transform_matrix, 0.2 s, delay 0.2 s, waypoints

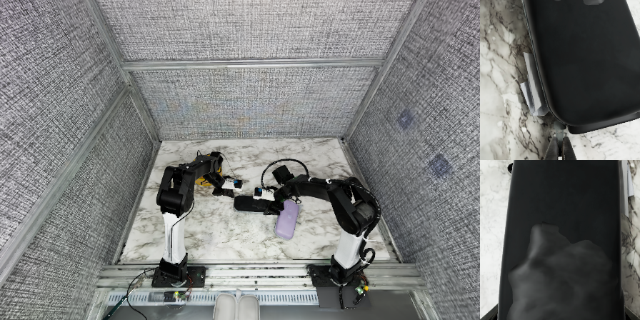R 291 -52 23, 1 55 -83, 100 -4 -2, 81. L 343 108 28, -19 -55 -81, -95 31 1, 4. Camera -144 50 885, 64 2 -77, 0 -100 -2
right matrix: 0.046 0.999 0.007 0.291 0.832 -0.042 0.553 -0.052 0.553 -0.020 -0.833 0.023; gripper: 0.081
left matrix: -0.248 -0.949 -0.192 0.343 -0.776 0.314 -0.547 0.108 0.580 0.013 -0.815 0.028; gripper: 0.004

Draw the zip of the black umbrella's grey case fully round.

right matrix: 0.013 1.000 0.001 0.291 0.825 -0.011 0.564 -0.044 0.564 -0.006 -0.825 0.030; gripper: 0.070
left matrix: -0.236 -0.955 -0.183 0.343 -0.794 0.297 -0.530 0.112 0.560 0.020 -0.828 0.027; gripper: 0.026
